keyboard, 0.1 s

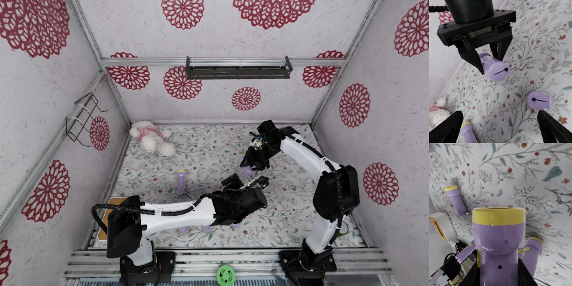R 136 719 466, -54 84 -1, 83 54 -12, 36. L 102 686 357, 25 56 79, 59 56 -58, 93. Camera 888, 0 77 64, 100 0 0

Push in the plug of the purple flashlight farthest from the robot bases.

R> a1 r1 s1 k1 e2 x36 L> r1 i2
